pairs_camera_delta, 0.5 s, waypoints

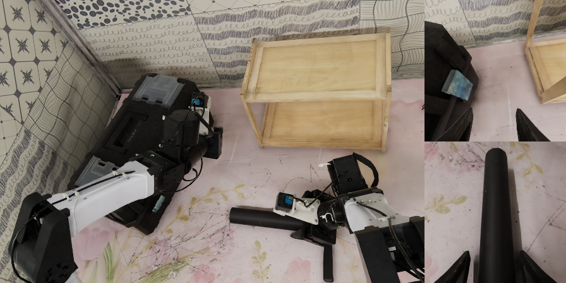R 195 183 865, -47 33 82, 21 -86 46, 60. L -5 -28 947, 33 -38 86, 94 15 -30, 51. Camera 866, -30 -53 -79

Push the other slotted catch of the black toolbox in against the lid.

R: position x=+3 y=+6 z=-55 rotation rx=-6.8 ry=-2.4 rz=+0.4 grip=-1 | L: position x=-39 y=+137 z=-46 rotation rx=-13.5 ry=-7.7 rz=+16.4 grip=-1
